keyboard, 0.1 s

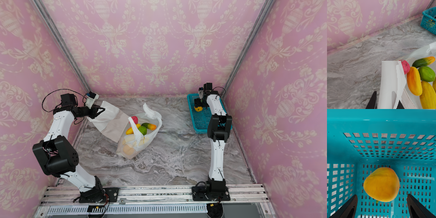R 287 804 697, -5 90 44, 100 0 9, 73. L -386 660 541, 55 55 62, 79 -12 -60, 18. Camera 880, 0 77 63, 100 0 0

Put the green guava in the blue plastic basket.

R> a8 r13 s8 q2 x1 L> x5
